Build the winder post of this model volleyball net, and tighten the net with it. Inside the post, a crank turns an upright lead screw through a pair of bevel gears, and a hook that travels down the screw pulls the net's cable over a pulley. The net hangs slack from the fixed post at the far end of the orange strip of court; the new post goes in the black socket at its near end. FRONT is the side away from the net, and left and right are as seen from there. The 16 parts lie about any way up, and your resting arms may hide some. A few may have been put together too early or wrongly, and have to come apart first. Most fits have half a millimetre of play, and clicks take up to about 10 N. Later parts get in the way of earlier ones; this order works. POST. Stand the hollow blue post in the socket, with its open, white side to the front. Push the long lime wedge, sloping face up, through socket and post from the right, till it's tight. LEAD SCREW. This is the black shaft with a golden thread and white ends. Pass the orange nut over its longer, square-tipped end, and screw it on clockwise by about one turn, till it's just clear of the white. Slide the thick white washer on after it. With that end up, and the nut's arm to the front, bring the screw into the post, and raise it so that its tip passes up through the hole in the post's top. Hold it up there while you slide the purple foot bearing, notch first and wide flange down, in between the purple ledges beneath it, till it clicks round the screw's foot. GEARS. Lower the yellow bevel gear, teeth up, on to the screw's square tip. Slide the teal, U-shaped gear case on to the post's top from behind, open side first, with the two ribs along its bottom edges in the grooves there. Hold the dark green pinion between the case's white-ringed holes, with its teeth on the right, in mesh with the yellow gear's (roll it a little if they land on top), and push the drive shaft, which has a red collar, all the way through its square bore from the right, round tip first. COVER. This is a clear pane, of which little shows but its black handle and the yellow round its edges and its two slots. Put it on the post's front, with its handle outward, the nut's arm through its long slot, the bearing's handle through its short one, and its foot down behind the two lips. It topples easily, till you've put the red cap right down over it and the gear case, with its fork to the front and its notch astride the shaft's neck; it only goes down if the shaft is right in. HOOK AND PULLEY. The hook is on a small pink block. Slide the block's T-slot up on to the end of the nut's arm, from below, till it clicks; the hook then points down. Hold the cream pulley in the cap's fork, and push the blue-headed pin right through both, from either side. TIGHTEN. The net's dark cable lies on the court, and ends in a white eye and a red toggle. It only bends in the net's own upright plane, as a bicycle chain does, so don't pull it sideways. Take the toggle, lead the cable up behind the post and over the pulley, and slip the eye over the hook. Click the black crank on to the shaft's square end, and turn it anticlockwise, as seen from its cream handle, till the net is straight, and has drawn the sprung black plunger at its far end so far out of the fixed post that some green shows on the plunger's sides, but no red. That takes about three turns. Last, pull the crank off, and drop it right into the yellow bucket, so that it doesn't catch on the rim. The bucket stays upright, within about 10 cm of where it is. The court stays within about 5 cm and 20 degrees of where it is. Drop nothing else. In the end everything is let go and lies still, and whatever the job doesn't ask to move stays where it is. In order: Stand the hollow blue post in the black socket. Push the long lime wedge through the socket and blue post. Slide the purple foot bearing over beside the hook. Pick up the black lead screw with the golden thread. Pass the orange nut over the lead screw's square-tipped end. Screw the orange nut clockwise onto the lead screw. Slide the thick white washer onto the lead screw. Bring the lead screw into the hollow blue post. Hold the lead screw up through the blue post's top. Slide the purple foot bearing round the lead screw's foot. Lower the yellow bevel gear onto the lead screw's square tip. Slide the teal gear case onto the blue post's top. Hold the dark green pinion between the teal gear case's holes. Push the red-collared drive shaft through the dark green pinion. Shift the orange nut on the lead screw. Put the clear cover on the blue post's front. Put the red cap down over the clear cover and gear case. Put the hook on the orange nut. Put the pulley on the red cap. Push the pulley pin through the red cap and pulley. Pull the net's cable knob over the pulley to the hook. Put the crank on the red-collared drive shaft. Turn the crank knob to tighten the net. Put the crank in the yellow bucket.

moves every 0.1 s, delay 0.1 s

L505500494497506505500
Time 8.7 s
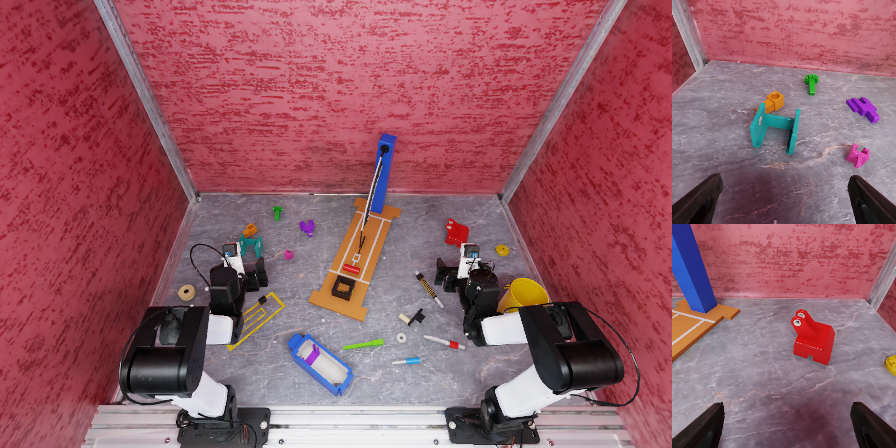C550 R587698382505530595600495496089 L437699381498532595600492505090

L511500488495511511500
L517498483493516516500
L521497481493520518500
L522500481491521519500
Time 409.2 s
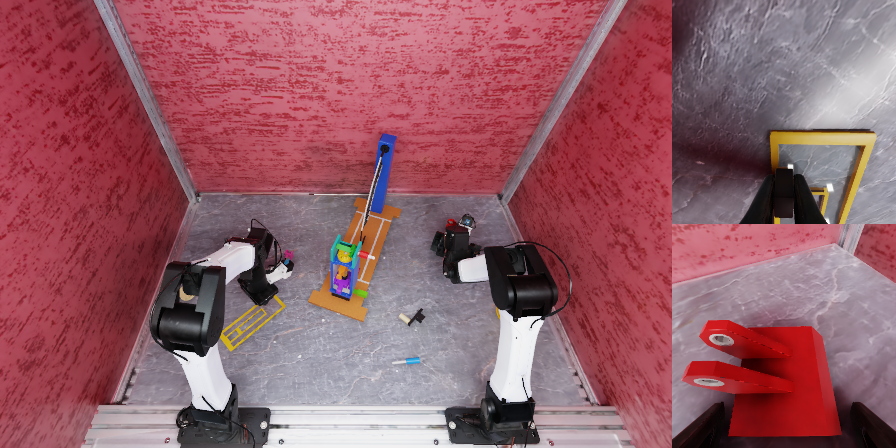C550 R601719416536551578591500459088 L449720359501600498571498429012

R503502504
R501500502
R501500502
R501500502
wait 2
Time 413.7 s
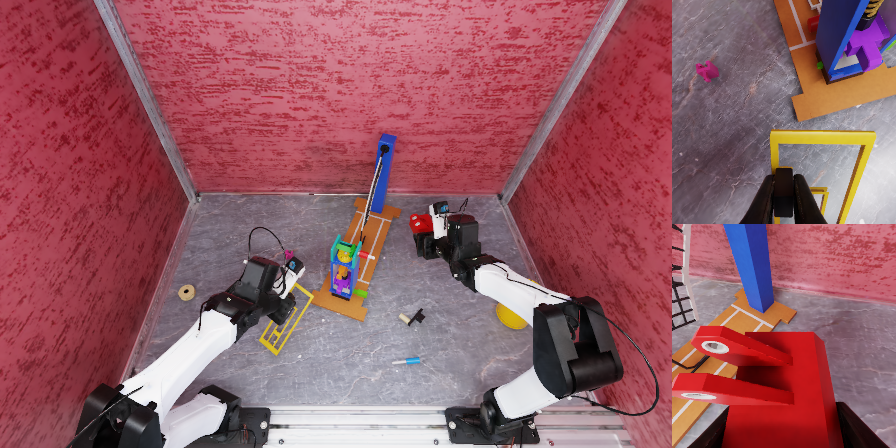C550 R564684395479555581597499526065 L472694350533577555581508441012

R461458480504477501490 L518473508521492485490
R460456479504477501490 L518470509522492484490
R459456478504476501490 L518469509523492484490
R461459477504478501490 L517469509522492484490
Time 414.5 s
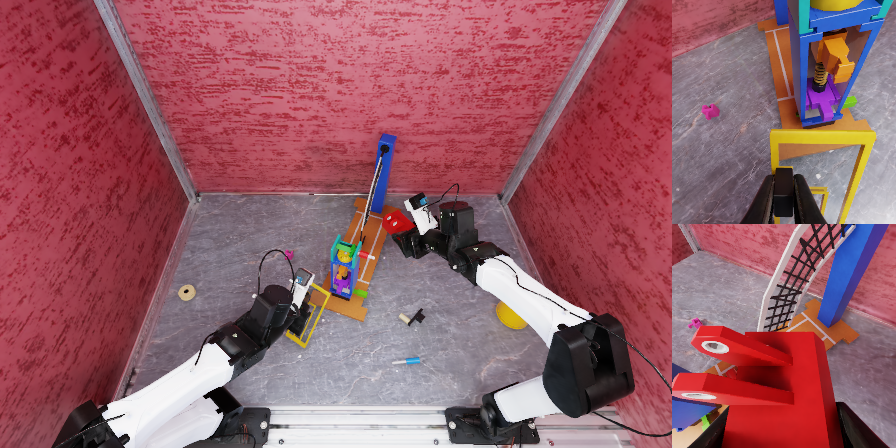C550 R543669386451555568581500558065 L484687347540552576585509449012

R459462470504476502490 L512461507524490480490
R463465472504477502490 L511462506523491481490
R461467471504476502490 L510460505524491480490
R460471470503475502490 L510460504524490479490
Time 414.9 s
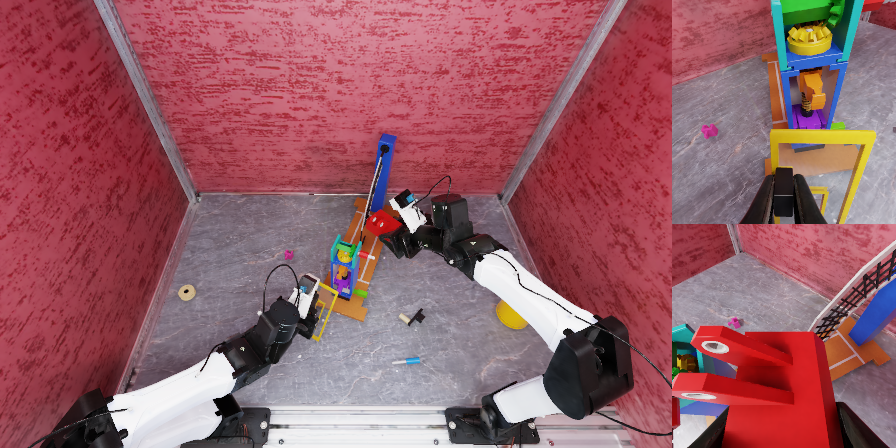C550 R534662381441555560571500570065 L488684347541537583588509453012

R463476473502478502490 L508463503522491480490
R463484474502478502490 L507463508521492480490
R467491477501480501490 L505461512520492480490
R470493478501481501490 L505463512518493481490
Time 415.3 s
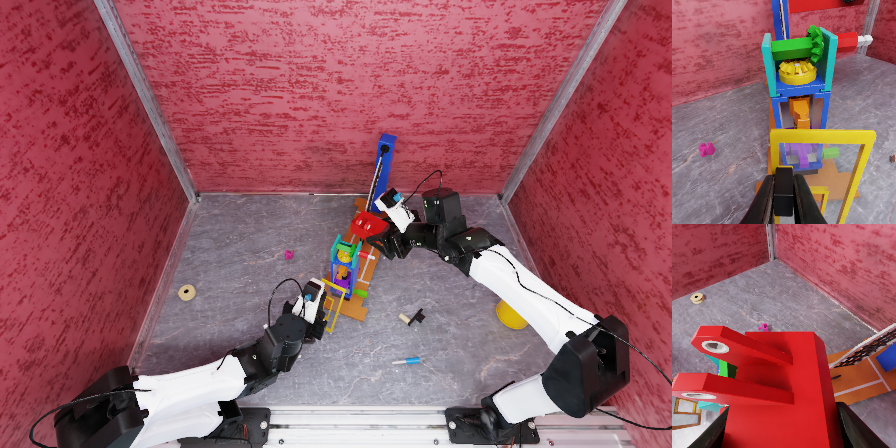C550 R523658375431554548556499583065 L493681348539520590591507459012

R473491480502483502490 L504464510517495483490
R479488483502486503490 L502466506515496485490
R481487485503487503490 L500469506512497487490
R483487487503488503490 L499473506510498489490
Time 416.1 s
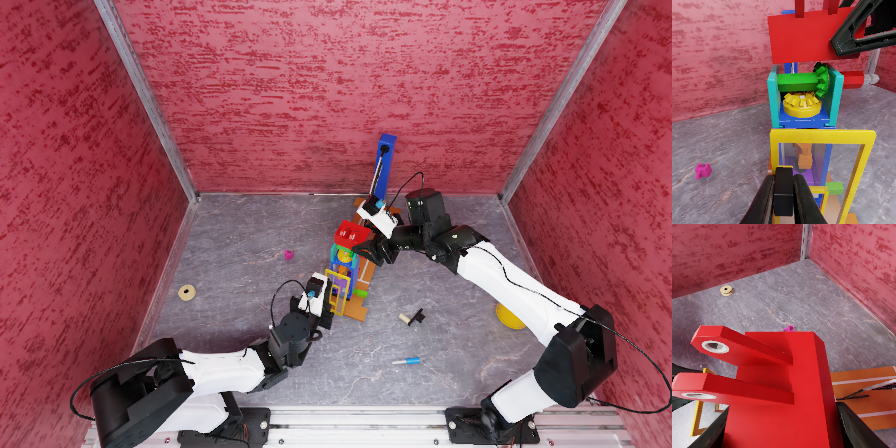C550 R515658370425554538544499590065 L496678352536509593593504463012

R486488487502490503490 L502475508507500491490
R489488489502491503490 L502476505507501491490
R492488490502492503490 L502476503507501492490
R493488491502493503490 L502477501507501492490
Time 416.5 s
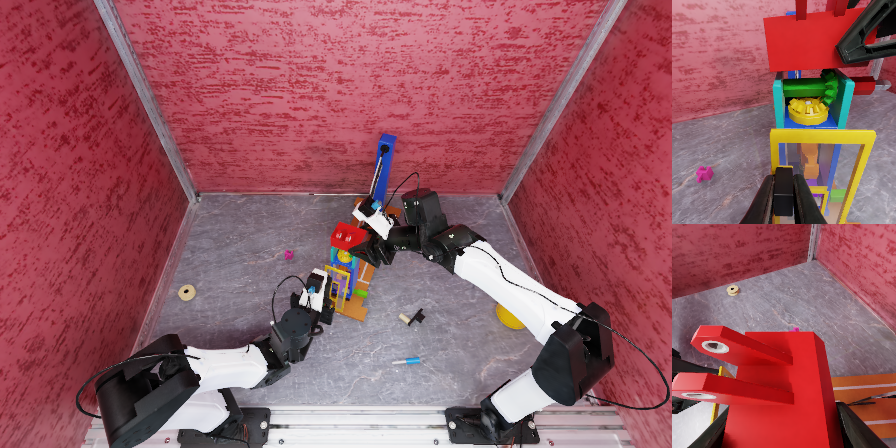C550 R512658369423554535541499591065 L496677354535508593593504464012

R493488491502493503490 L501477501507501492490
R493488492501494503490 L501477501507501492490
R494489493501494503490 L501479501507501492490
R496493494501496502490 L501482501506500494490
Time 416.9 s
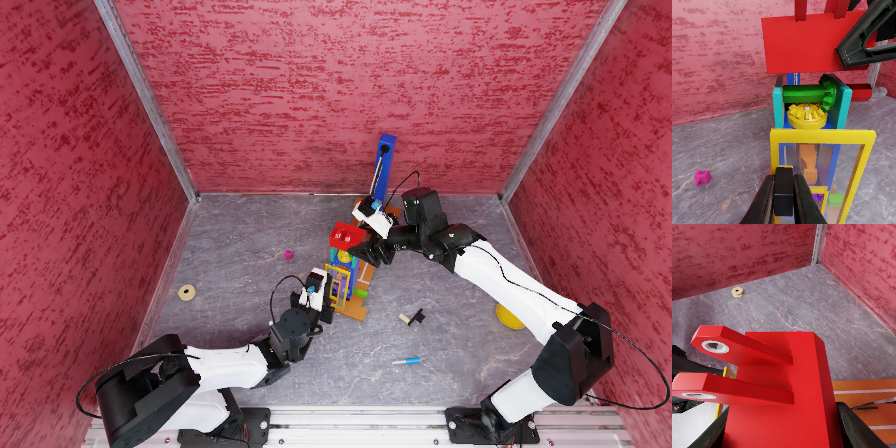C550 R511656368422552533538498592065 L496676355536506593593502464012

R498498496 L501487500504500495490
R500500498 L500492500502500497490
L500497500
hold
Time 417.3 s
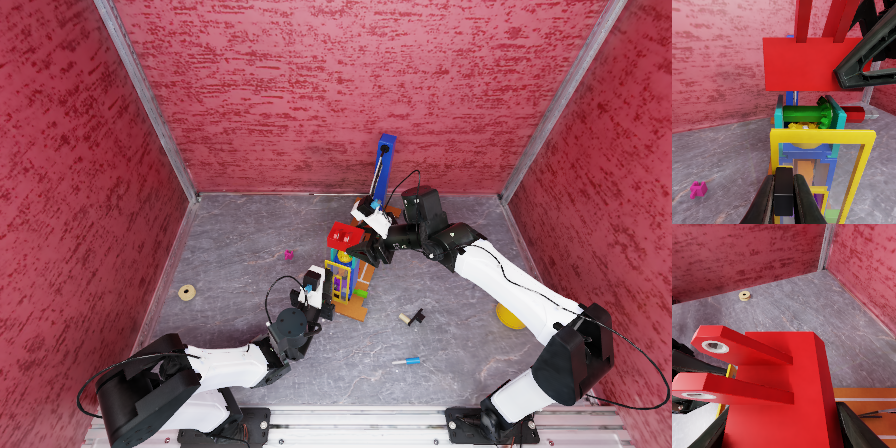C550 R510655367420551531535498594065 L496672355536500593593499464012

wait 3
L500501502
L501502504
L502502506
L503503507
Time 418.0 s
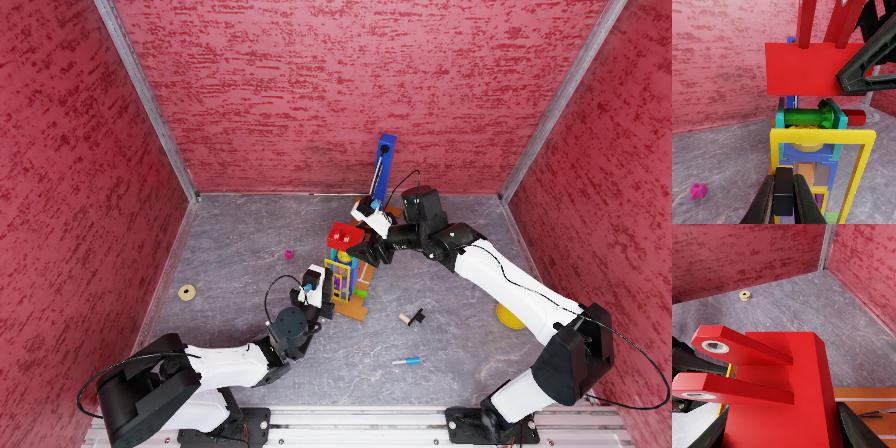C550 R510655367420551531535499594065 L496671356536499593593499464012

L502503505
L501502502
hold
hold
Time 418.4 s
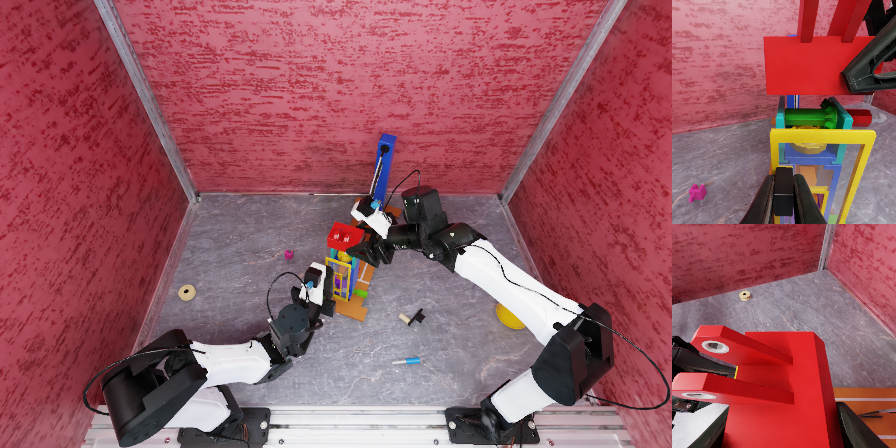C550 R510655367420551531535499594065 L497672357536500593593500464012

hold
hold
hold
hold
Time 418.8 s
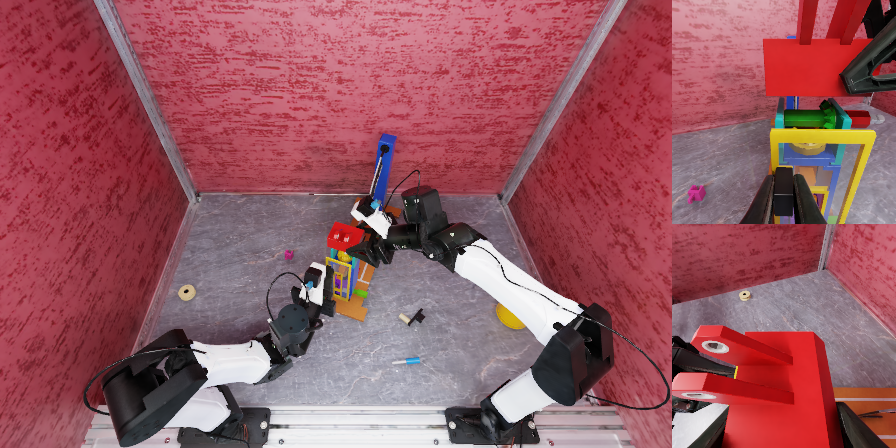C550 R510655367420551531535498594065 L497672357536500593593499464012

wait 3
L500501502
L501501503
L502501505
L503498505
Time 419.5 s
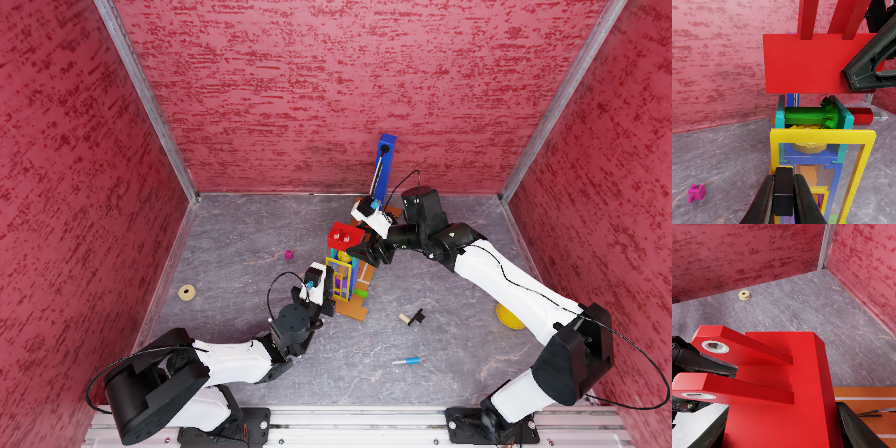C550 R510655367420551531535498594065 L497673357536500593593500464012

L503496505
L503494505
L503496504
L502496503
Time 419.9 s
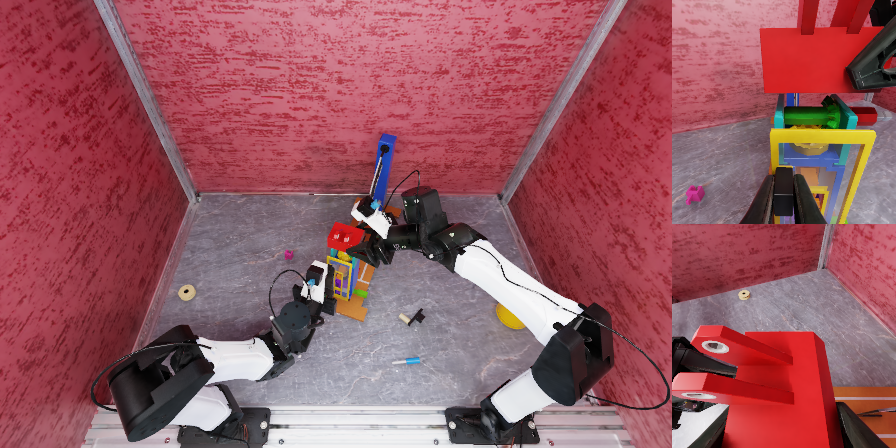C550 R510655367420551531535498594065 L497673359536501593593500464012

L501496502
L501496501
L501496501
L501495501
L501496501
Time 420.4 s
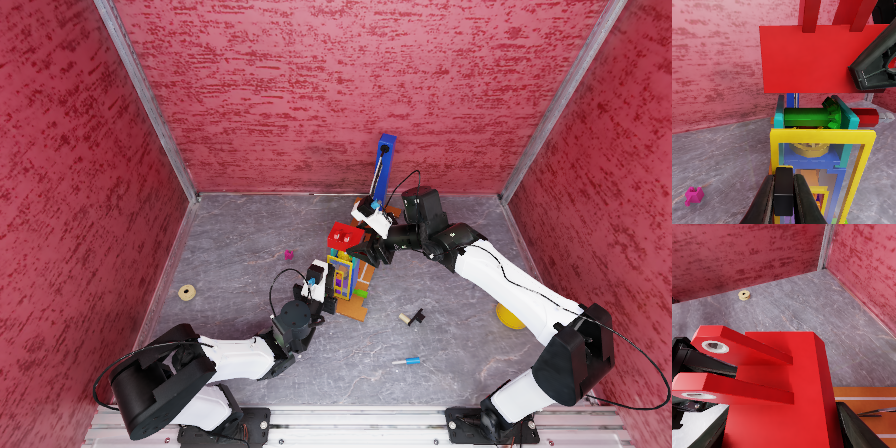C550 R511655367420551531535498594065 L498673359536501593593500464012

L500498500
L500499500
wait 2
L501499499501500499490
L502498498503500499490
L502499501
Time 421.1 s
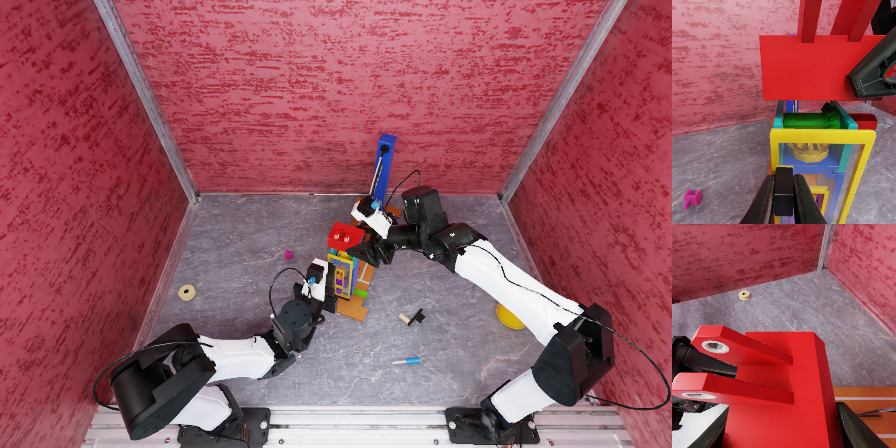C550 R511655367420551531535498594065 L498672359536499593593499464012

L502500505
L501500506
L502499508
L503499508
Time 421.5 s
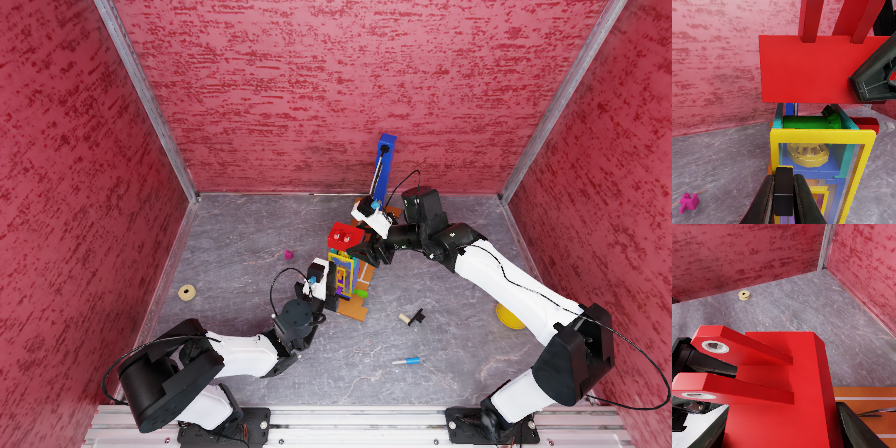C550 R511655367420551531535498594065 L499672361536498593593498464012

L504501507500500501490
L503501504
L502500502
L501500502
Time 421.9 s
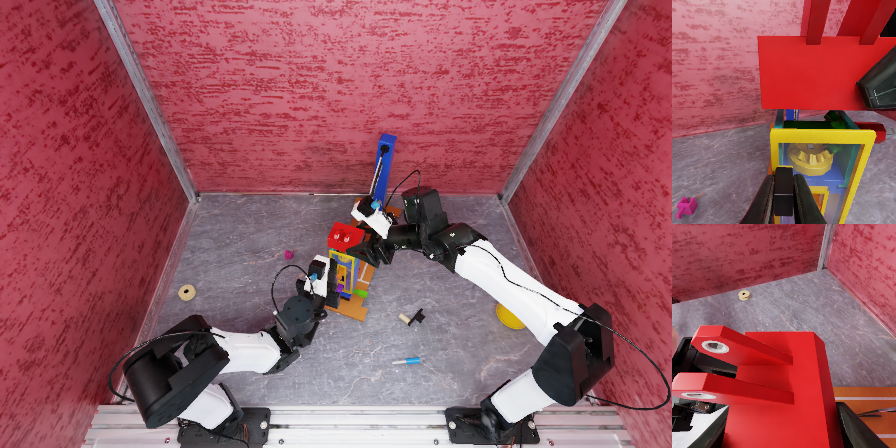C550 R511655367420551531535498594065 L499672362536498593593498464012

L501500502
L501500502
L502500502
L501500502
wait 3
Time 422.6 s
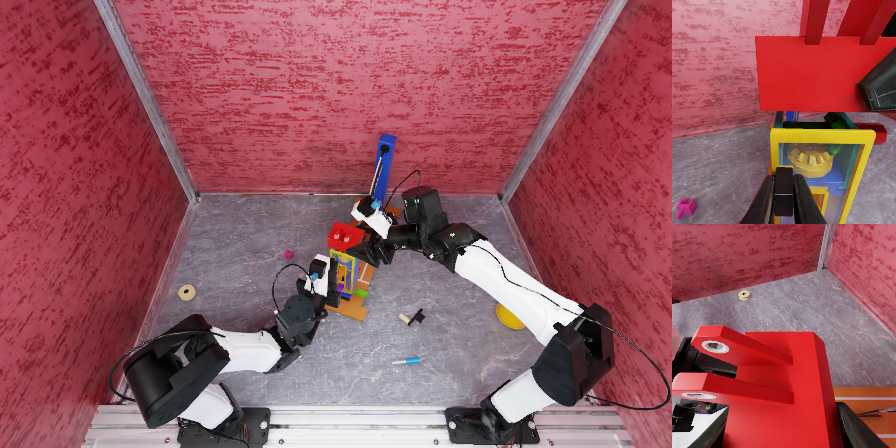C550 R511655367420551531535498594065 L499672363536498593593499464012

hold
L500503500
L500506500
L500506500
L499508500
L499511499
L499511499
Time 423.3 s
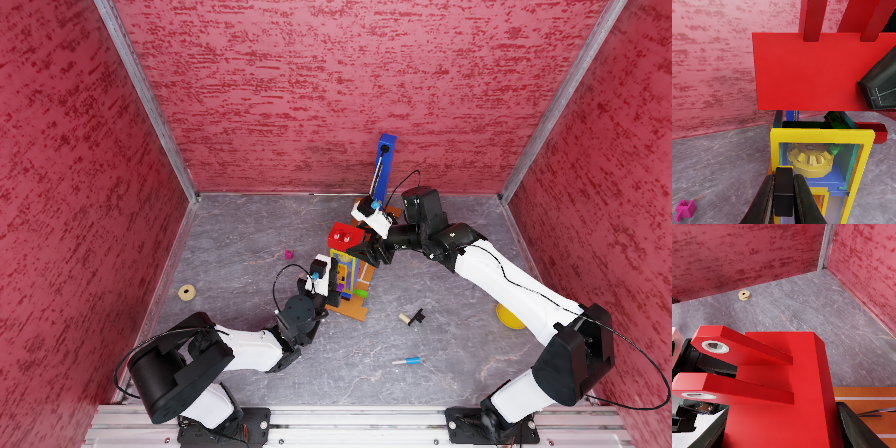C550 R511655367420551531535498594065 L500672363536496593593499464012

L499511499
L499511499497501502490
L499511499497501502490
L499511499497501502490
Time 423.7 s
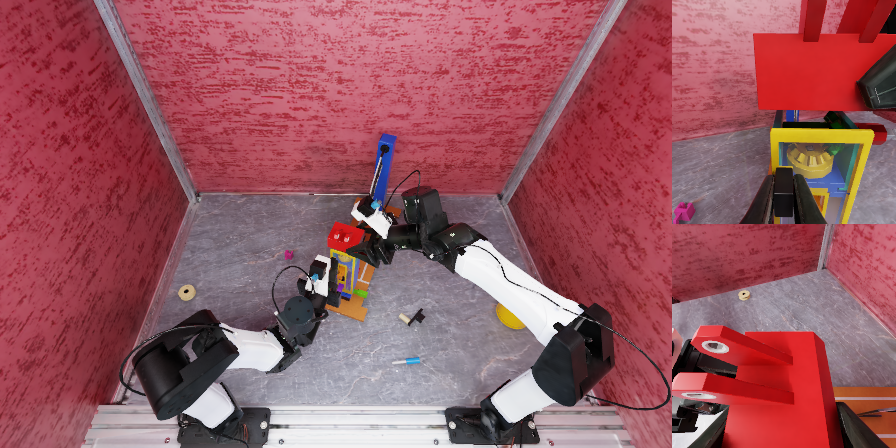C550 R511655367420551531535498594065 L500672363536495593593499464012

L499511499497501502490
L499511499497501502490
L499511499497501502490
L499511499497501502490
L499511499497501502490
L499511499497501502490
L499511499497501502490
L499511499497501502490
L499511499497501502490
L499514499497501502490
L499517499497501502490
L499519499497501502490
L499522499497501502490
L499521499496501503490
L499521499495501503490
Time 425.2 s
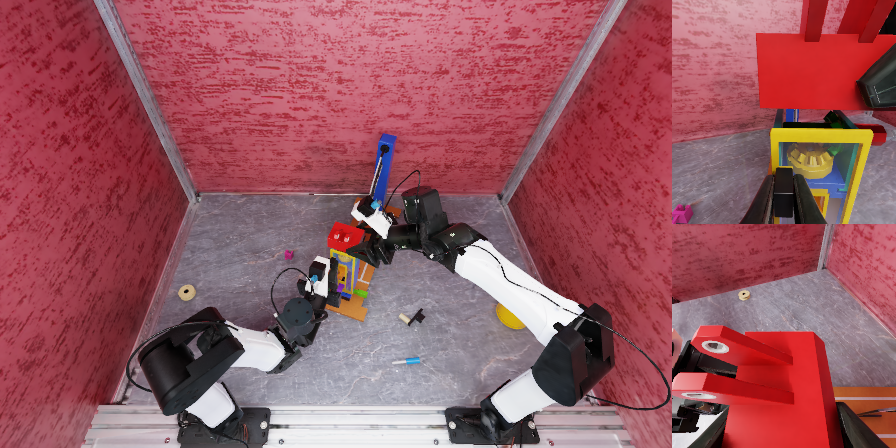C550 R511655367420551531535498594065 L500672363535492593593498464012

L499521499494501504490
L499521499494501504490
L499521499494501504490
L499521499494501504490
L499521499494501504490
L499521499494501504490
L499521499494501504490
L499521499494501504490
L499521499494501504490
L499521499494501504490
L499521499494501504490
L500500500500500500490
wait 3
L499500499
L499499498500500502490
L499500498
L499500498
L499500498
L499500498
L499500498
L499500498
L498500498
L498500499
L499500498
L499500498
L498500498
L499500498
L499500498
L499499496
L499498494500501501490
L499499495
L499498495
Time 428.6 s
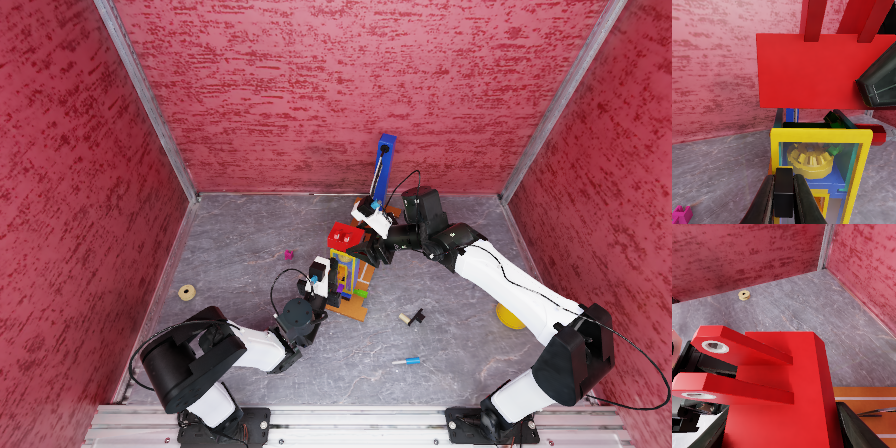C550 R511655367420551531535498594065 L500672363535492593593498464012

L499498495
L499498495
L499498495
L499498495
L499498495
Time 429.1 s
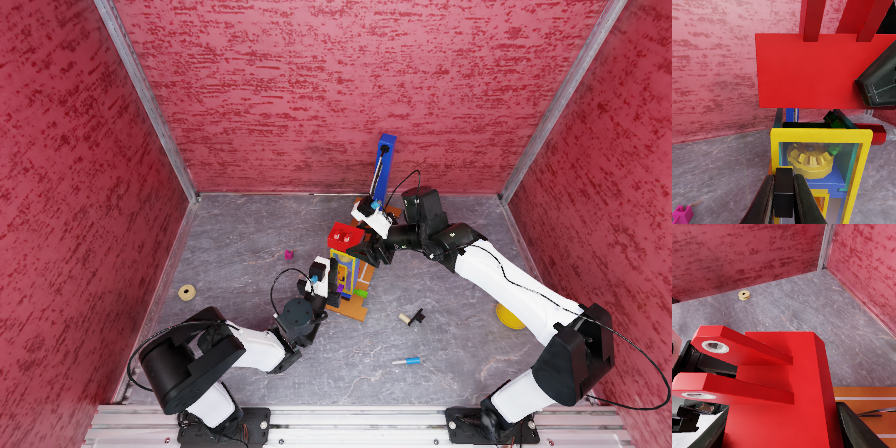C550 R511655367420551531535498594065 L500672363536493593593499464012

L499500496
L499502497
L498502498
L498502498
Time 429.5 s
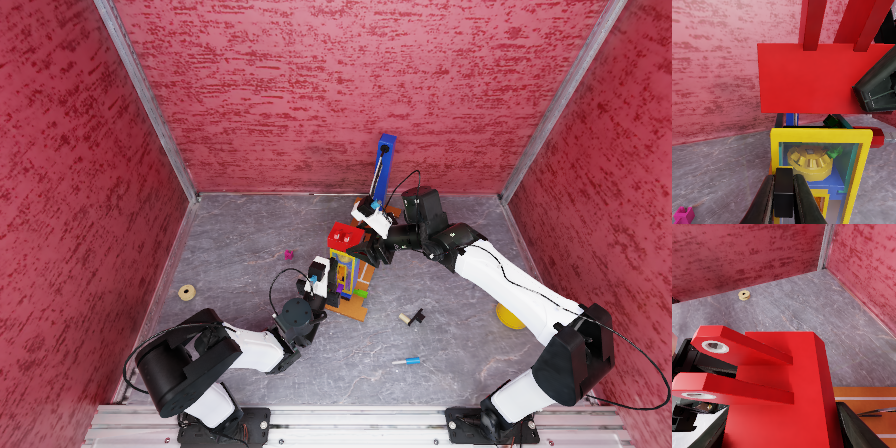C550 R511655367420551531535498594065 L499671363536492593593499464012

L499502499
hold
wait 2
L499503500501500500490
L499505501502500499490
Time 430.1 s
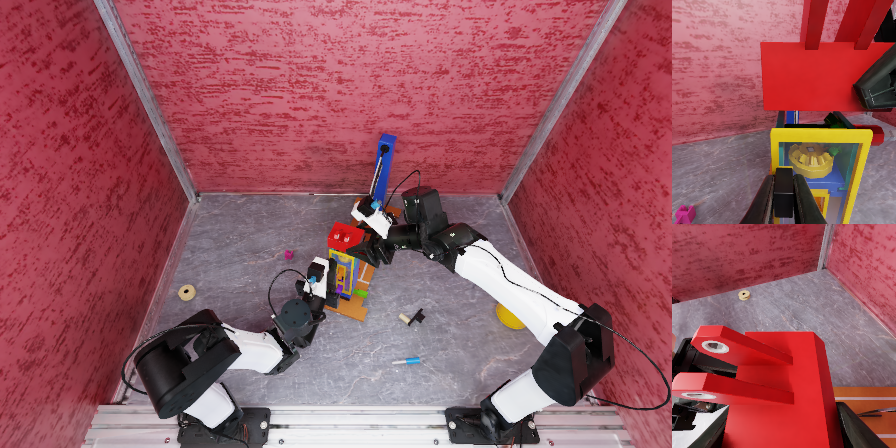C550 R511655367420551531535498594065 L499671362536492593593499464012

L500507501
L501509502
L501508501
L501509502
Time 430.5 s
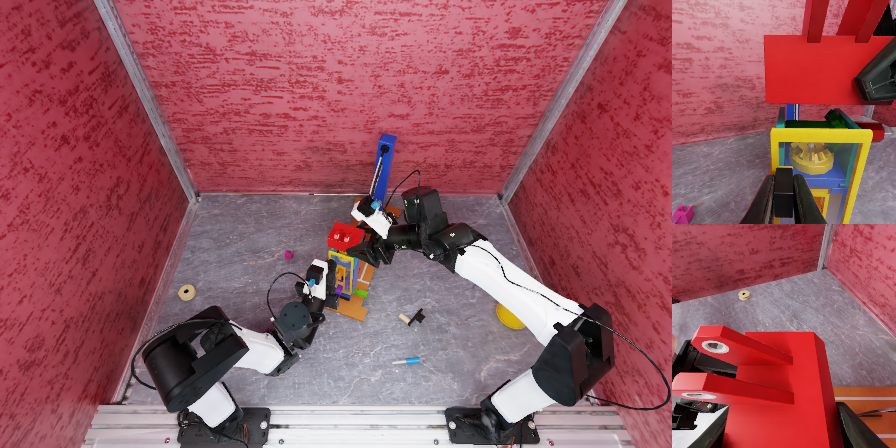C550 R511655367420551531535498594065 L499672362536490593593498464012

L502508501
L502508501
L502507501
L502507501
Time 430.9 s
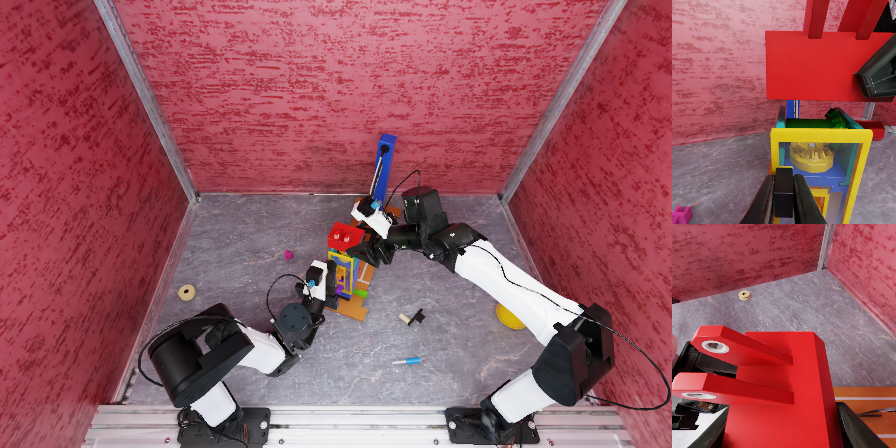C550 R511655367420551531535498594065 L499672362536488593593497464012

L502508501
L502508502498500503490
L501507502
L501505501
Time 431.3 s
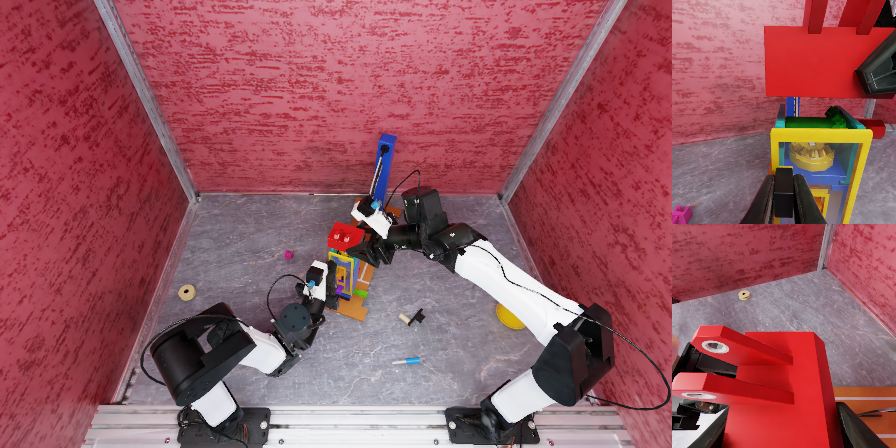C550 R511655367420551531535498594065 L499673362536489593593498464012

L501505501
L501504501
L501503501
L501503500
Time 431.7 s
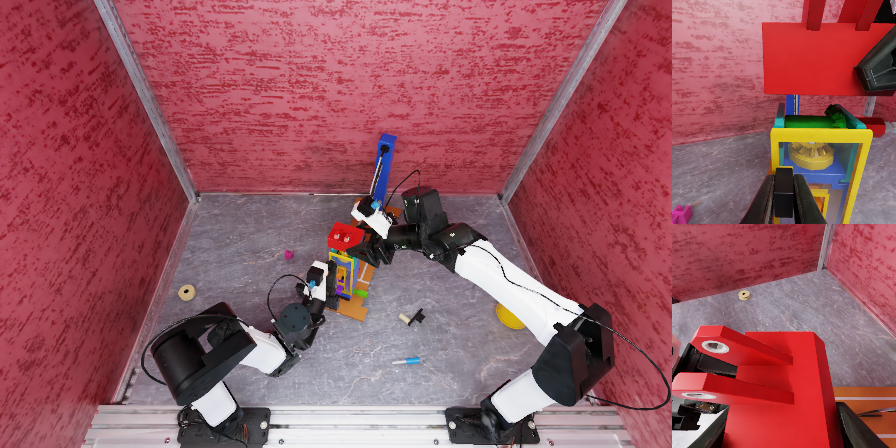C550 R511655367420551531535498594065 L499674362536489593593498464012

L501503500
L501503500
L501503501
L501503501
L500503501
L500503500
L500502500
L500502500
L500502500
L500502500
L500502500
L500502500
L500502500
L500502502
L500501503
L501501503
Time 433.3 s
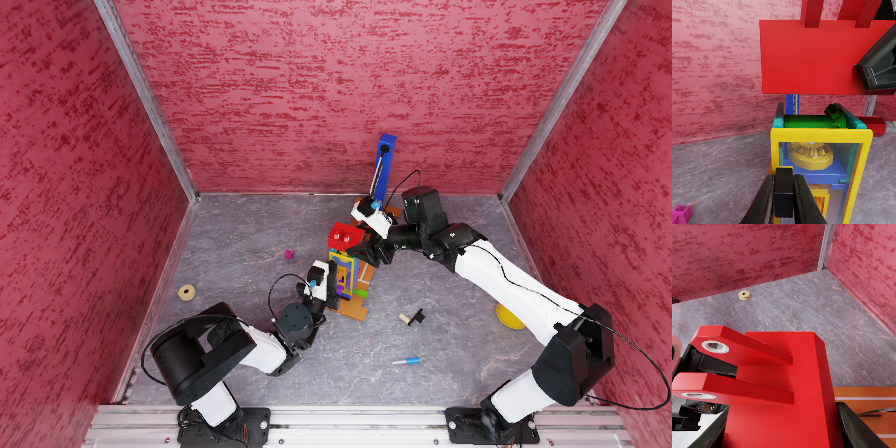C550 R511655367420551531535498594065 L499674362536490593593499464012

L501501502
L500502502
L500502502
L500501502
L500501502
L500502502
L500502502
L500501501
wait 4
R500504501
R501506502
R501508502
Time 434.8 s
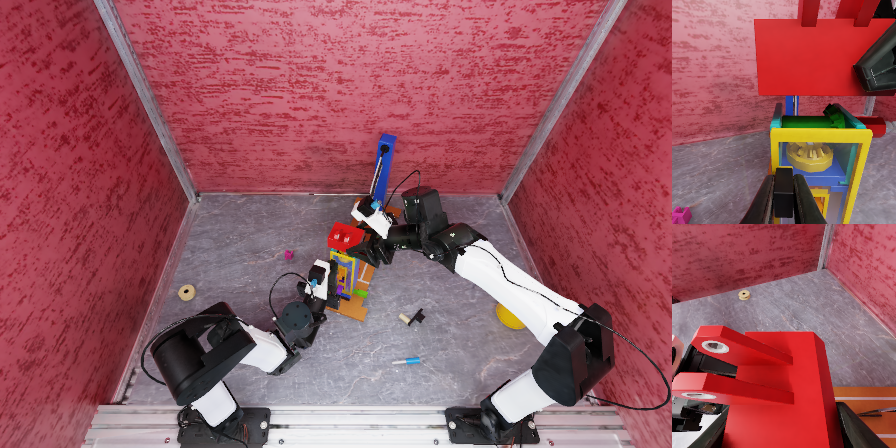C550 R511656367420552531535499594065 L500674363536490593593499464012

R500508502
R499507503
R499506503
R499503503
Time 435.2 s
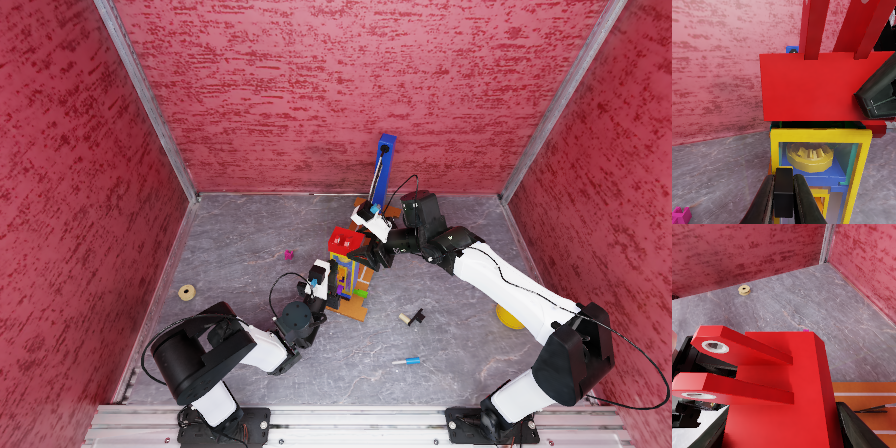C550 R511659367421553530535500594065 L500674363536490593593499464012

R499500503
R498498503
R499498503
R499498503
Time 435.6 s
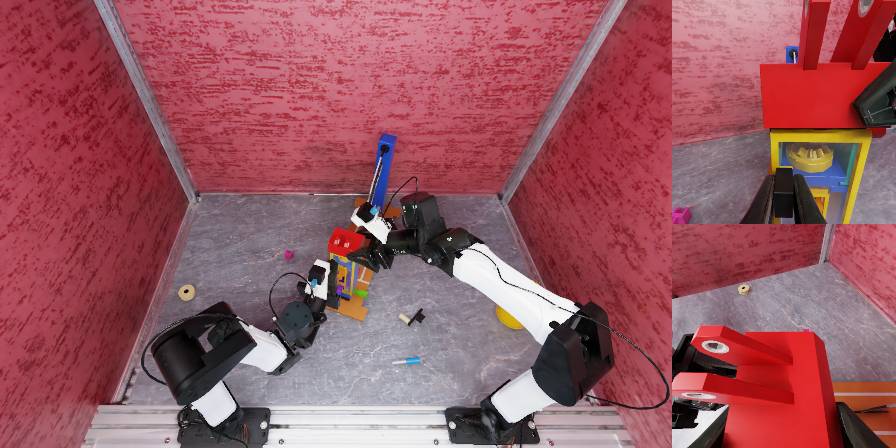C550 R511660367420552530535499594065 L500674363536490593593499464012

R499499503
R499499502
hold
hold
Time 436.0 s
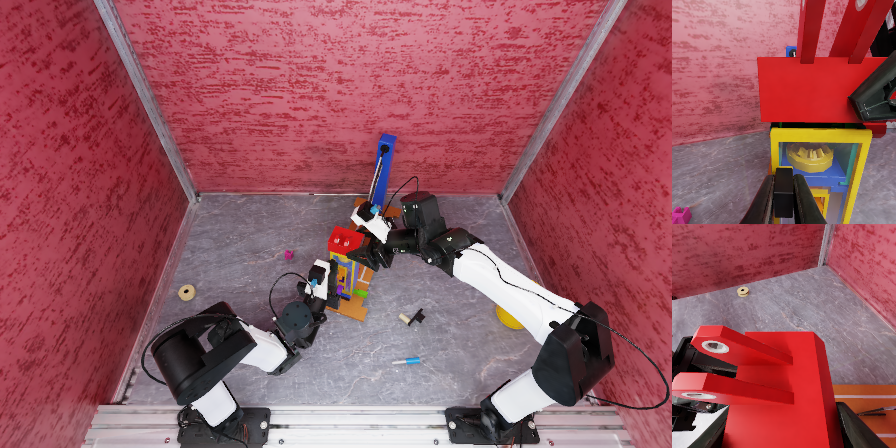C550 R511659367420551531535498594065 L500674363536490593593499464012

hold
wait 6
R500503500
R500504500
R500503500
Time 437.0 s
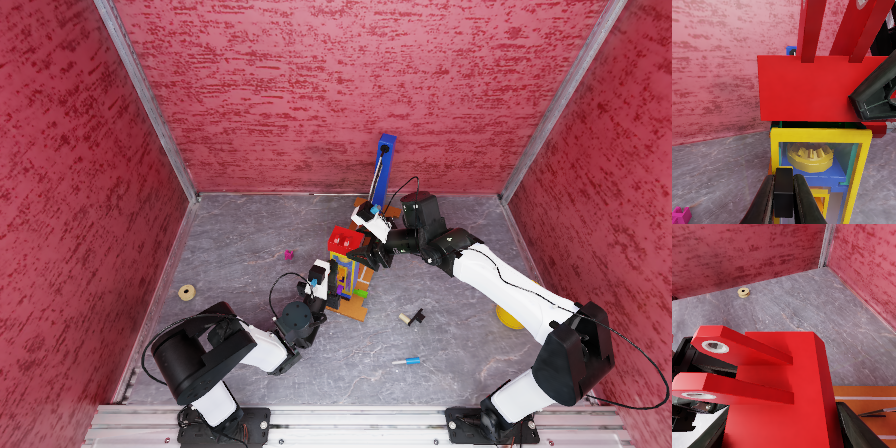C550 R511659367420551531535498594065 L500674363536490593593499464012

hold
hold
hold
R498502500
R497503499
